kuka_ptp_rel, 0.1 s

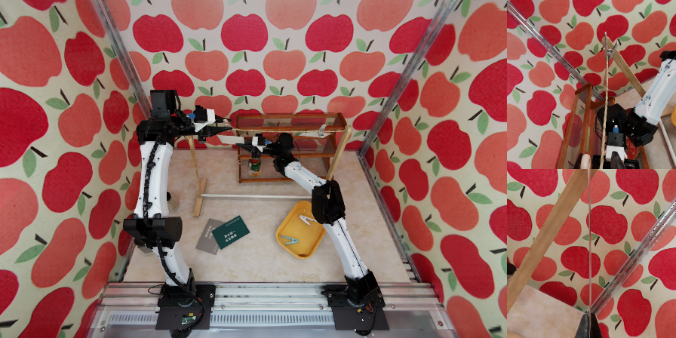R joints 28 149 130 42 -62 -13, 496 125 291, -2 98 20, 83 -9 55, 2. L joints 0 107 136 -58 79 68, 379 145 486, 18 -98 -9, -78 -9 -62, 17. Camera -122 69 882, 64 0 -77, 0 -100 1

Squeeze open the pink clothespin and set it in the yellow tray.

R: PTP_REL {A1 -0.02, A2 0.01, A3 0.19, A4 -0.06, A5 -0.05, A6 0.01}
R: GRIP(0.0)
L: GRIP(9.6)
